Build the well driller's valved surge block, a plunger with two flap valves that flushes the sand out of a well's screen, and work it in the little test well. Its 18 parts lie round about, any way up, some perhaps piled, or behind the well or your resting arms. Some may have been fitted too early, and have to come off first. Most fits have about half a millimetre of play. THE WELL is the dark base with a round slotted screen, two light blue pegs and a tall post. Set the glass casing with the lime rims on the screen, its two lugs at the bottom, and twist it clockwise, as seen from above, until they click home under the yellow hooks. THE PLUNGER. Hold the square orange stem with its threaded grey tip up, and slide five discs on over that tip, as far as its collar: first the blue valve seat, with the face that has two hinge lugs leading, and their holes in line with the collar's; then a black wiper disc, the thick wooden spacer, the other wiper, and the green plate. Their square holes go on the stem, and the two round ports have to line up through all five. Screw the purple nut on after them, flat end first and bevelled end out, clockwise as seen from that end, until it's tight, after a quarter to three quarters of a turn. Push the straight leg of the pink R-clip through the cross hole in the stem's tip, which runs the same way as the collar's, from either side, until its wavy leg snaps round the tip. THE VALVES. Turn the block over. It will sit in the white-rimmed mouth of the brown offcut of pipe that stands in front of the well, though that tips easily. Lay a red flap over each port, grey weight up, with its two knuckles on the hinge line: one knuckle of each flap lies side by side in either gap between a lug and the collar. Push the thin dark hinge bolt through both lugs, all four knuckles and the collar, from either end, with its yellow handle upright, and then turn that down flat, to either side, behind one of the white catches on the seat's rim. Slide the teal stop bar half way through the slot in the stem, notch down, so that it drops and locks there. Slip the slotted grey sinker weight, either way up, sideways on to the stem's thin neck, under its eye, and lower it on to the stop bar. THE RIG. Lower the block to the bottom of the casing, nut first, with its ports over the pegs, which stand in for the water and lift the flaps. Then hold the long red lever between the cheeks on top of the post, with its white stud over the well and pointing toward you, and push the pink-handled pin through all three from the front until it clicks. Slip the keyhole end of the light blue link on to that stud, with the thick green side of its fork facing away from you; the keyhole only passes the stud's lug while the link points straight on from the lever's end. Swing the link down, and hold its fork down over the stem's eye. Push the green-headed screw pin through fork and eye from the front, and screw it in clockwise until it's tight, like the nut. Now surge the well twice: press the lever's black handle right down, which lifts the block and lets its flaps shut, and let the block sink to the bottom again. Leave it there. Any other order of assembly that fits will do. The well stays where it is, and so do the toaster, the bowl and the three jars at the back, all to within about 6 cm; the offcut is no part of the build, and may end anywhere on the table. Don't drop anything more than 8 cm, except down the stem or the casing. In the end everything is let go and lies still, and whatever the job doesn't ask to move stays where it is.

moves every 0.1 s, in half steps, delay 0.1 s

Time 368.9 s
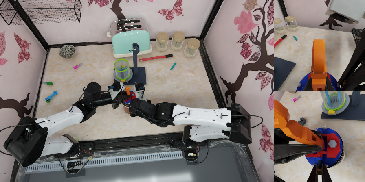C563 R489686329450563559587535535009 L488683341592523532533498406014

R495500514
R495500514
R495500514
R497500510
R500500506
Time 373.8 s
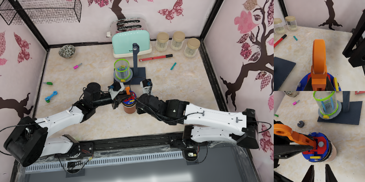C563 R497678329451563560587534535020 L488683341592523532533498406014

R532526544480510497509 L500500500500500500521
R541534556474512495505 L500500502500498502512
R541542556472510494500 L486502493498500502500
R535548550470504492500 L471500486496500504500
R533548550470502492500 L461498478494502504500
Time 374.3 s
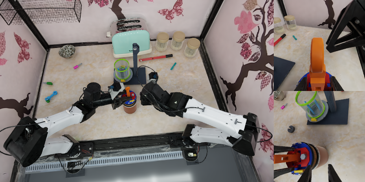C563 R505681339459570558591537520028 L488684340592524531533497406034

R535546550472504492500 L449502479492498506500
R535542552474504493500 L443510481490496507500
R539542554474506493500 L439518482487494511500
R526532538480502493500 L455518485489496509500
R526534538480502493500 L465520488487494509500
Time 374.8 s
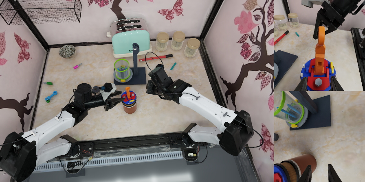C563 R515689354469581550594534502028 L477681337590526534536495407034

R532536542478504493500 L469524490485492511500
R543542555476508493500 L464522494485488511500
R536536540480506493500 L470516498489490509500
R534538536478504493500 L470514500489488509500
R536538540476506493500 L466516502489486511500
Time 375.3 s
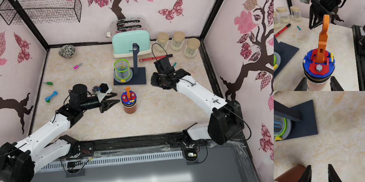C563 R522693363476586545595531491028 L473683336588531535540490409034

R543544553472510492500 L462510504489482511500
R555550555471514490500 L450504507489476513500
R555552551469512490500 L443500511487472513500
R553550547468512492500 L437494512485470515500
R554550545466512492500 L435492512483468515500
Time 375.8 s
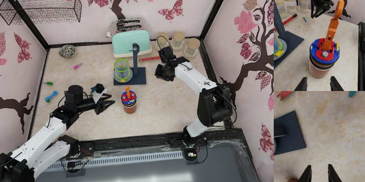C563 R531699377485592535594524477028 L465684335582539541550485415034

R554552543464514492500 L433492510481468515500
R550552537464512494500 L436498506481468515500
R552554535462514494500 L436500504481468517500
R556554533458514494500 L434498502479468517500
R553552527460514494500 L436496504481468515500
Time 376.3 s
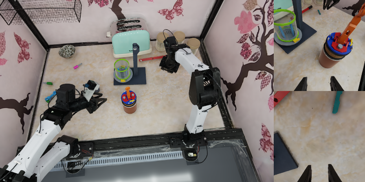C563 R540704391493597522591516462028 L454683336571549551565482426034

R553554525460514494500 L428496504479466517500
R553554521458516494500 L422498502477464519500
R541548510464512496500 L436498500481470515500
R539546516472512496500 L436498500481470515500
R537546518476512497500 L434502498479470517500
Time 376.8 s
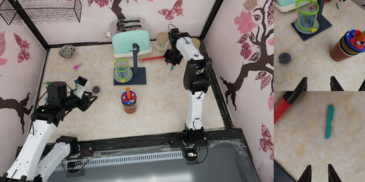C563 R549710404497600509587507452028 L441681337555561557580480444034

R531540526482510497500 L436498500481472517500
R524540507482508497500 L430494502481468517500
R517538479480506499500 L420498501479464519500
R512532471480504499500 L410498503475460521500
R509530475484502499500 L406494503475458523500
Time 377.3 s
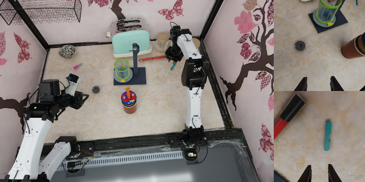C563 R552712411498600508585506448028 L428679338537571560592482464034

R509530478484502499500 L406494501473458522500
R509530480486502499500 L404498497471458522500
R509530482488502499500 L430500492477470517500
R507522488490502499500 L437502488479472517500
R505512490494500500500 L443500487481474515500
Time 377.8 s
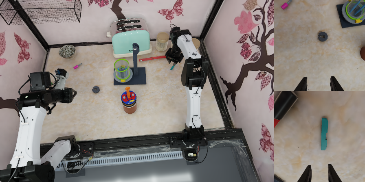C563 R553714409498600504585504447028 L414679340518581555598488485034

R500508494 L438496490481472515500
L448496493483476511500
L456498493485478509500
L462496494487480509500
L464494496489482509500
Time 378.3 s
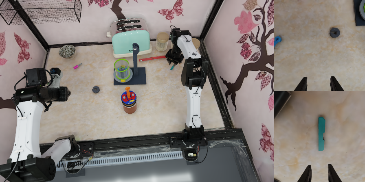C563 R553715408498600501585502447028 L406679339507586550600493498034

L464494498490484507500
L466494496492484508500
L466494496492484508500
L470494496492484508500
L474494497492486506500
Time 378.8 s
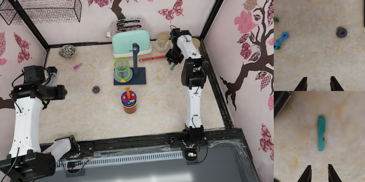C563 R553715408498600501585502447028 L402678340502588547600495505034

L478496495494490504500
L482496493494492504500
L486496493496494504500
L488496495496494504500
L488496495496494504500
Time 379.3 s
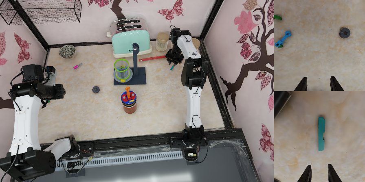C563 R553715408498600501585502447028 L401678340500589545600496508034

L490496495498496504500
L492498496
L496500498
hold
hold
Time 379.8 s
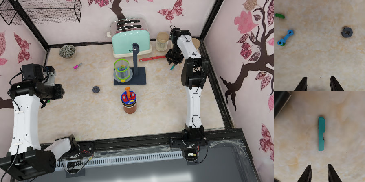C563 R553715408498600501585502447028 L399677339498590544599498510034

hold
hold
R504520502
R506536506
R504536506
R505538510
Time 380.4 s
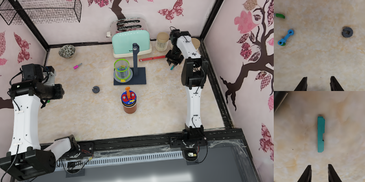C563 R553718407498600500585501447028 L399678339498590544599498510034

R507538510
R509538511
R507532510
R505528510
R504524508
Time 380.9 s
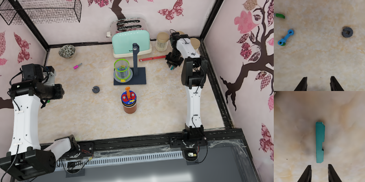C563 R554723408498600500585502447028 L399678339498590544599498510034

R504524506
R504526504
R504528502
R504526502
R504520502
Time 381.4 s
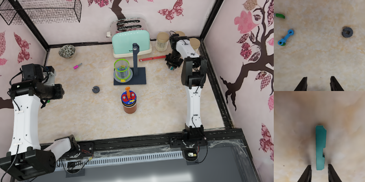C563 R554727408498600501585502447028 L399678339498590544599498510034

R504512504
R504510504
R504508504
R504508504
R504508504
R502508504502502502472
R502508504500502502472
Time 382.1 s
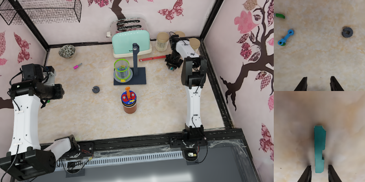C563 R554727408498600501585502448020 L399677339498590544599498510034

R504508500500502500489
R506508496498502500490
R506508496498502498490
R506508496496502498490
R506508496
R506506496
R504506498
R504506498
R504506498
R504506498
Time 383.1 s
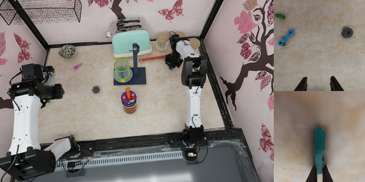C563 R554728409497600502585504447011 L399677339497590544599498510034

R504506498
R504506498
R504506498
R504506498
R504506498
R504506498
R504506498
R504482498 L514500501502506494500
R504458496 L528500502505514488500
R495440488506502502490 L540500502507520482500
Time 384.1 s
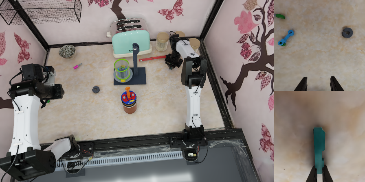C563 R554727409498600501585503447011 L400677339498589545599497510034

R481422481514502509490 L550502503509526478500
R462416470525504517490 L554504501507530476500
R448408467537504524490 L558510501507530476500
R436404468547506527490 L556512499505530476500
R431400476552506529490 L556514497505530476500
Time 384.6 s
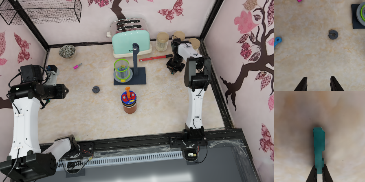C563 R555726396496600500582503443011 L407675340514585550599486496034

R434406498549502525490 L544510499505524482500
R432410494547502527490 L554510497507530478500
R433416484545502527490 L564510498509538475500
R441424483537502524490 L558512495507534478500
R437416478539502524490 L564510496509538476500
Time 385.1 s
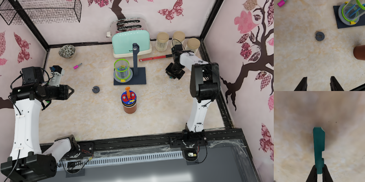C563 R549721384490599513579516440011 L415675341531580552595476481034

R433414480543502526490 L570506496512542473500
R441424477537502524490 L560506495511536477500
R439420472539502526490 L566506496511538475500
R437420472542502528490 L570506494514540473500
R441428477537500524490 L560506493509536475500
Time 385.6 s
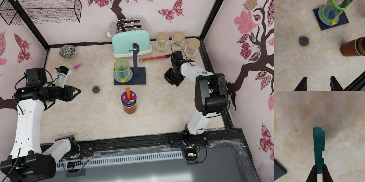C563 R545717376485596524575527439011 L424675341547573550588468464034

R437422472539502526490 L562504494512538473500
R435422472540502528490 L568504496514540471500
R443430473537502526490 L560510495509536475500
R440424470538504528490 L564510494510538473500
R436422470542506530490 L566504494512540471500
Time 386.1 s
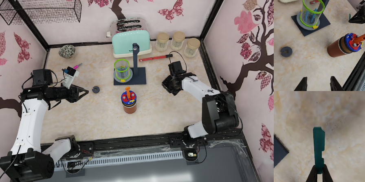C563 R539713364479591535570539440011 L434675342565562545575462445034

R445432477537502526490 L556506493507534474500
R443426475541506526490 L561506491510536473500
R439420476546510529490 L565504492512540471500
R430418460552514533490 L575512488510546469500
R426408462556518537490 L575518486508546468500
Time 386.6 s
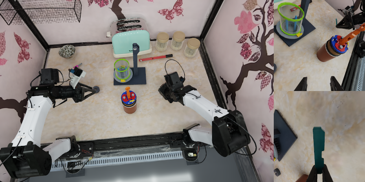C563 R530708352473582550564555446011 L446675342581549532554458427034

R427402472558524541490 L553514487503534476500
R429400476557528545490 L531508488503520482500
R450412493546524541490 L515502489503512486500
R464418500540524540490 L511504489501508490500
R468420502536522540490 L509506486497508490500
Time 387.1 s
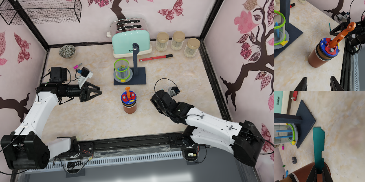C563 R519701344469565569554572456011 L452676342587542524543457420034

R457420489536516540490 L509508486494508492500
R453418483536512542490 L507508488494506492500
R445414475537514546490 L505508490494504496500
R438416464539514550490 L502506492
R446424469533512546490
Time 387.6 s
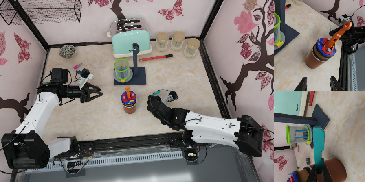C563 R512695340468549581542584466011 L453677341590539521538455419034

R448422469531516550490
R444416465531516554490
R450422465527512552490
R442416463525510556490
R438408460525510562490
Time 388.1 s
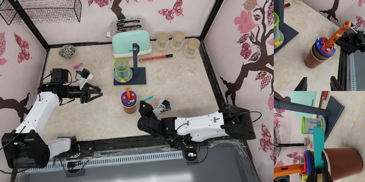C563 R502691332466530589530593480011 L453677340590539520538454420034

R440416461521508555490
R432412458519506559490
R428406460517506561490
R422414463515502553490
R422420469514500543490
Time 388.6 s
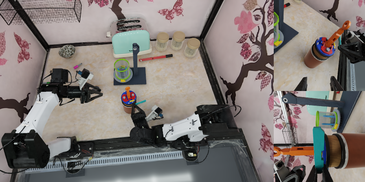C563 R491687325467511594513599493011 L453677340590539520538454420034

R421432483514500529490
R414442489513498517490
R406444499509494515490
R408440505507492516490
R426438506503490518490
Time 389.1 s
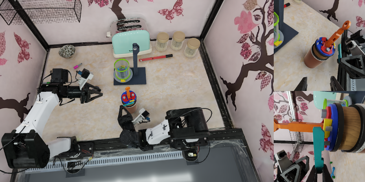C563 R476686324470502595510600501011 L453677340590539520538454420034

R434444504503488518490
R438448500501486516490
R438452500501486514490
R444452499501486514490
R454454495501486512490
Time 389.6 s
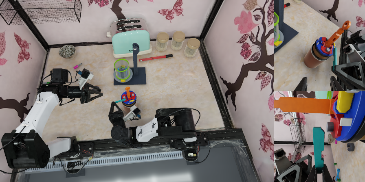C563 R465684328471500596506600502011 L453677340590539520538454420034

R470456496501488510490
R482456495501488510490
R490454497501488510490
R494454498501488512490
R498454498501488512490
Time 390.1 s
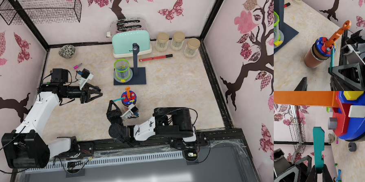C563 R464684330472500596507600502011 L453677340590539520538454420034

R500454494501488512490
R496448492501488514490
R491444487501488516490
R491444487501488516490
R491444487501488516490
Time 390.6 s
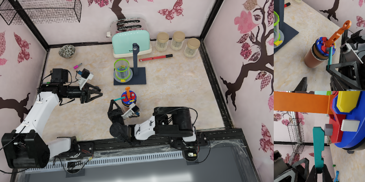C563 R465686331472500596509600502011 L453677340590539520538454420034

R491444487501488516490
R493446490501490516490
R494458492501492512490
R496476494500496508490
R498492496
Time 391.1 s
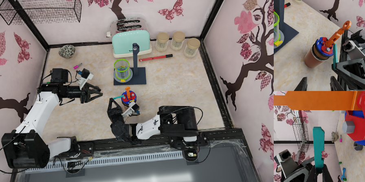C563 R465679330468498595502600503011 L453677340590539520538454420034

hold
hold
hold
R504502502
R508502506
R512502509498500502490
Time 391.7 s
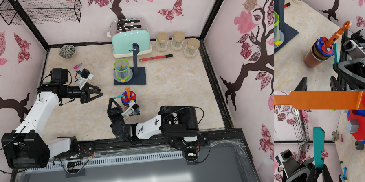C563 R465678330468498595502600503011 L453677340590539520538454420034

R510502509
R506502504
R504502504
R504504506
R504504506
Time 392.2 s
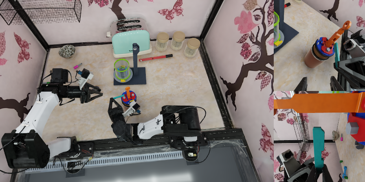C563 R465678330467498594501600502011 L453677340590539520538454420034

R504504506
R504502504
R504502504
hold
hold
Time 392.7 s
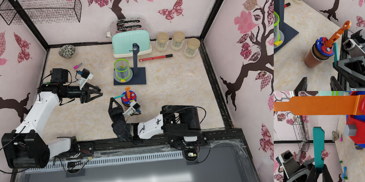C563 R466679331467499594501600502011 L453677340590539520538454420034

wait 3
R504498500
R508498504
R510498507
R510498507
R506500504
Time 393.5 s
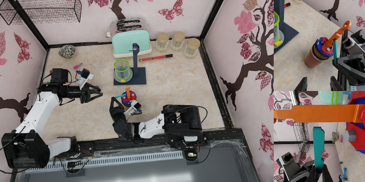C563 R467679332468499595501600502011 L453677340590539520538454420034

hold
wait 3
R504500500
R506500502
R510500505
R512496505
